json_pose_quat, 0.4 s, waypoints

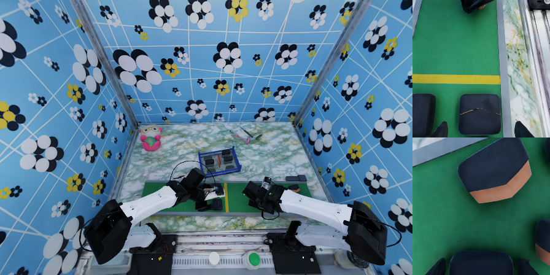R 161 -195 53, 31 -14 -94, -37 -93 1, 66. L 154 32 98, -3 -69 -72, -100 1 4, 63. Camera -112 64 893, 63 0 -77, -1 -100 -1
{"right": {"position": [0.161, -0.195, 0.053], "rotation": [0.039, 0.968, -0.183, 0.170], "gripper": 0.066}, "left": {"position": [0.154, 0.032, 0.098], "rotation": [0.277, 0.658, -0.654, 0.251], "gripper": 0.063}}

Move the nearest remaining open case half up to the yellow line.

{"right": {"position": [0.162, -0.192, 0.050], "rotation": [0.035, 0.968, -0.183, 0.167]}, "left": {"position": [0.155, 0.031, 0.106], "rotation": [0.277, 0.656, -0.653, 0.258]}}
